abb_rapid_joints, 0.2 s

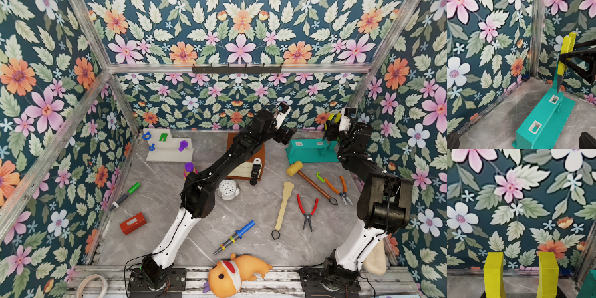R joints -16 108 74 26 -17 -2, 562 -414 246, 99 3 -15, 3 -100 1, 43. L joints -41 144 143 -10 10 1, 518 -188 280, 62 -76 -21, -78 -63 0, 93. Camera -119 66 889, 64 1 -77, 0 -100 -1
T_ROB_R: MoveAbsJ [-15.6,107.7,73.9,26.3,-17.0,-2.4], vmax, fine, tool0;
T_ROB_R: g_MoveTo 42.7;
T_ROB_L: MoveAbsJ [-41.0,143.6,143.0,-10.5,9.5,1.4], vmax, fine, tool0;
T_ROB_L: g_MoveTo 93.0;

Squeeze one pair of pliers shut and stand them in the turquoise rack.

T_ROB_R: MoveAbsJ [-15.4,107.5,74.2,24.1,-17.8,-2.4], vmax, fine, tool0;
T_ROB_R: g_MoveTo 0.0;
